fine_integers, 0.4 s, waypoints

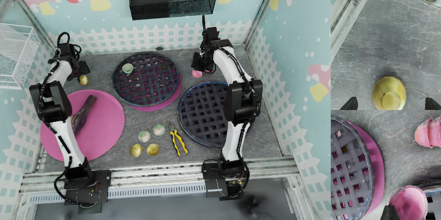R 468 -218 155, 37 27 -89, -15 -93 -34, 2. L 553 402 65, 46 22 -86, 43 -90 0, 78. Camera -139 -50 899, 46 -1 -89, -6 -100 -2
46808,-21771,15458,-27670,3027,-4938,222,55305,40237,6476,-28439,-6457,-7869,7782

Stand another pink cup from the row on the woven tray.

41347,-8238,15160,-31092,154,-6139,0,55304,40237,6476,-28434,-6458,-7894,7898
